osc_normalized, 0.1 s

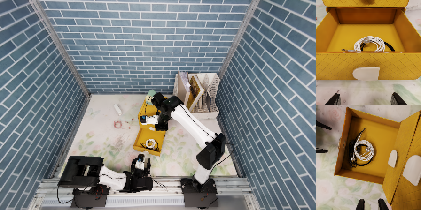R 263 -67 227, 4 26 -96, 100 0 5, 16. L 145 15 48, 89 -24 -38, -26 -97 -1, 58. Camera -117 -51 891, 64 -2 -77, -1 -100 2

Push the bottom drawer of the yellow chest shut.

[0.042, -0.012, 0.020, 0.035, -0.004, -0.111, 0.66, 0.000, -0.001, 0.003, 0.000, 0.000, 0.000, -0.30]
